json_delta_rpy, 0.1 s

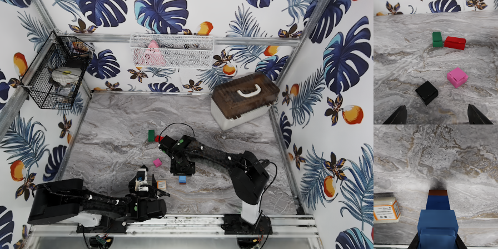R 195 -24 92, -3 1 -100, -1 -100 -1, 31. L 182 143 80, 94 4 -34, 3 -100 -4, 68. Camera -123 -25 946, 57 -2 -82, 1 -100 2

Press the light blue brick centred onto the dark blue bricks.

{"right": {"grip": 0.26}, "left": {"grip": 0.73}}
